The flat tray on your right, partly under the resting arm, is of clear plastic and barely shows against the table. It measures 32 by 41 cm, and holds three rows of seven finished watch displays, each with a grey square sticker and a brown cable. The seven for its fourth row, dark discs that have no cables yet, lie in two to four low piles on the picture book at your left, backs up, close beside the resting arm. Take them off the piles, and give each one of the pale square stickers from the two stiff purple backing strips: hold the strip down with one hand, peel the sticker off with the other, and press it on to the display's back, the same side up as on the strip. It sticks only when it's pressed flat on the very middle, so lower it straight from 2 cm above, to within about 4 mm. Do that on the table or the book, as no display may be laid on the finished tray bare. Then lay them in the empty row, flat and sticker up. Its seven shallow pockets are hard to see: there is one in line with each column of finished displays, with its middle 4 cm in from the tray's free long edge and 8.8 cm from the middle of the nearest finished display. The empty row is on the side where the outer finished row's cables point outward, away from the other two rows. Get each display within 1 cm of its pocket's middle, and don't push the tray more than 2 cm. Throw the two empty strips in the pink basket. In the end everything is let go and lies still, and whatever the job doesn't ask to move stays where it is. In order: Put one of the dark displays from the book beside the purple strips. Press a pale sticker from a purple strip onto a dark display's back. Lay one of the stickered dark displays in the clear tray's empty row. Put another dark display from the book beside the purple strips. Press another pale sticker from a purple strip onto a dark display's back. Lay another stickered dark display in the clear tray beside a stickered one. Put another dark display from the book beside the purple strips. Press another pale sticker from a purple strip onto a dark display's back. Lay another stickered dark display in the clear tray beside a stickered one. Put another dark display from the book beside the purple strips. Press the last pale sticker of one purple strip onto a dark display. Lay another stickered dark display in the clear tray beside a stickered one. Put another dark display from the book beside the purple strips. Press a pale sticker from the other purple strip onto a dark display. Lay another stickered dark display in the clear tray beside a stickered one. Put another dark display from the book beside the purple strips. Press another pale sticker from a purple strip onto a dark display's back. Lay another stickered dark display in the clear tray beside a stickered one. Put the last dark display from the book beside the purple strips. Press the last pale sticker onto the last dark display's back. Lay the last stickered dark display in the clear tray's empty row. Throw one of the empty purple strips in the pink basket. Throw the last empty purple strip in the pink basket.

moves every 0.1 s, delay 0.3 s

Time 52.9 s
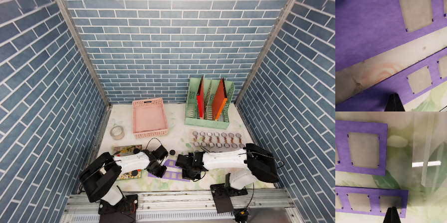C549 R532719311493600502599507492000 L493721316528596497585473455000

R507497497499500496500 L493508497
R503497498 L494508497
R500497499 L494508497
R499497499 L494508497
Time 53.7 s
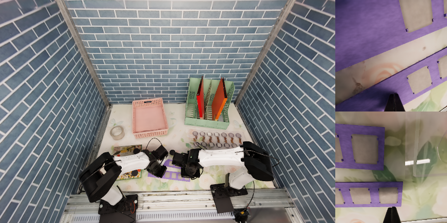C549 R533715311503600500600498493000 L493721316528596497585473455000

L494508497
L494508497
R499500500500500501535 L493508497
R499500500500500501535 L493508497
R500500500500500500520 L493508497
L493508497
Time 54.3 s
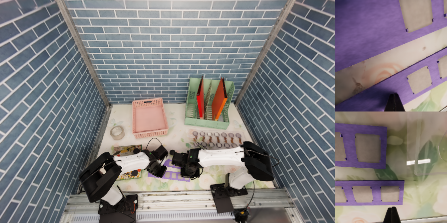C549 R533715311502600501600498492007 L493721316528596497585473455000

L494508497
L494508496
R500503500 L494508497
R500506500 L493508497
R500509500 L493508497
R501512500 L493508497
R503514500 L493508497
R504513499 L493508497
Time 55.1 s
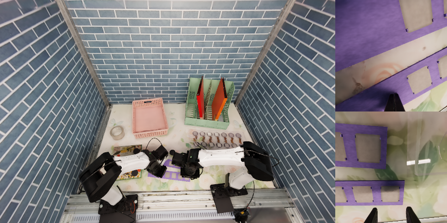C549 R533715311502600501600498492034 L493721316528596497585473455000

R503510499 L494508497
R502507500 L494508497
R503506499 L493508497
R504506499 L493508497
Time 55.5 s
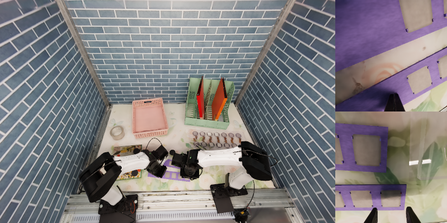C549 R532717311502600501600498492034 L493721316528596497585473455000

R504506499 L493508497
R504505499 L493508497
R502503500 L493508497
L494508497
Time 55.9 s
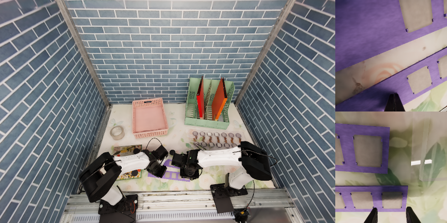C549 R532718311502600501600498492034 L493721316528596497585473455000

L494508496
L493508497
L493508497
L493508497
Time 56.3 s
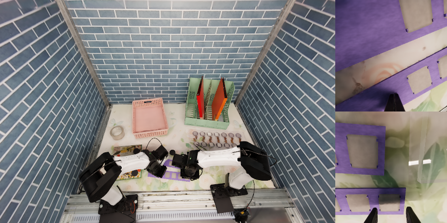C549 R533719311502600501600498492034 L493721316528596497585473455000

L493508497
R500503500 L493508497
R499506499 L493508497
R499505499 L494508496
R497505500500500499500 L494508497
R496504500 L493508497
R496505500 L493508497
R496504500 L493508497
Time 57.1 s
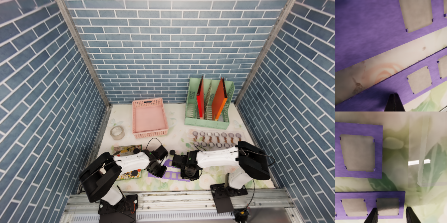C549 R533720311503600500600497492034 L493721316528596497585473455000

R496505500 L493508497
R496507500 L493508497
R496507500 L493508497
R496507500 L494508497
R496507500 L494508496
R497507500 L493508497
R497507500 L493508497
R497507499 L493508497
R497507500 L493508497
R497507499 L493508497
R497507499 L493508497
R497507499 L493508496
R497507500 L493508497
R497507499 L493508497
R497507500 L493508497
R497504499 L493508497
R496502499 L494508496
R495499499500500500500 L494508497
R494497500 L493508497
R494497500 L493508497
R494497499 L493508497
R494498500 L493508497
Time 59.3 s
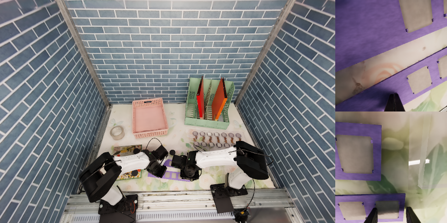C549 R534721311505600500600495492034 L493721316529596497585473455000

R494498500 L493508497
R494499500 L493508497
R494500500 L493508497
R494502500 L493508497
R494503500 L493508496
R494504500 L494508496
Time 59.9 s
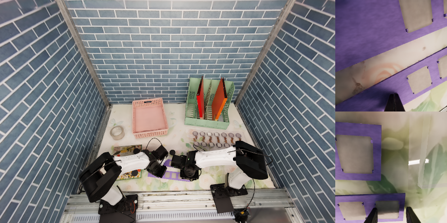C549 R534721311505600500600495492034 L493721316529596497585473455000

R494506500 L493508497
R494506500 L493508497
R494506499 L493508497
R494506499 L493508497
R495506500 L493508497
R495506499 L493508497
R495506499 L493508497
R495506499 L493508497
R495506499 L493508497
R495506499 L493508496
R495506499 L493508496
R495506499 L493508497
R495506499 L493508497
R495506499 L493508497
R495502499 L494508496
R495498499 L493508497
R494494500 L493508497
R494491500 L493508497
R494491500 L493508497
R495492499 L493508497
R498494498 L493508497
R498494498 L493508497
R498494499 L493508497
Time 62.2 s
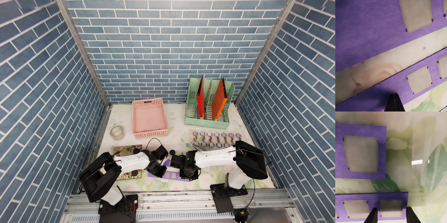C549 R533720311505600501600495492034 L493721316529596497585473455000

R498494499 L493508497
R498495499 L493508496
R498496499 L493508496
R499497499 L493508497
R499497499 L493508497
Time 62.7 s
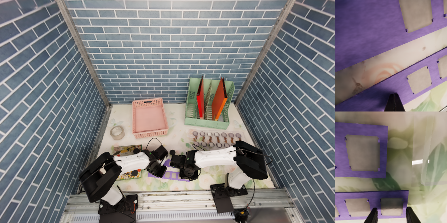C549 R532720311505600501600495492034 L493721316529596497585473455000

R499498499 L493508497
L493508497
L493508497
L493508497
